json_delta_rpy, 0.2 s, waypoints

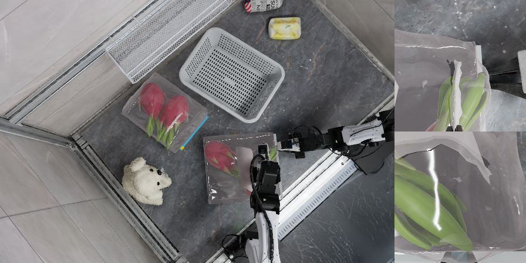R 184 -24 18, 45 64 -62, 81 -59 -2, 13. L 186 65 93, 30 -54 -79, -61 -75 28, 2. Camera 305 304 1351, 11 -9 -99, -65 -76 0

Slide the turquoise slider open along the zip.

{"right": {"position": {"x": 9.0, "y": -9.1, "z": -4.0}, "rotation": {"roll": -1.1, "pitch": -1.3, "yaw": 0.2}, "grip": 0.10}, "left": {"position": {"x": -3.2, "y": -2.0, "z": -0.1}, "rotation": {"roll": -0.5, "pitch": 0.6, "yaw": -1.4}, "grip": 0.00}}
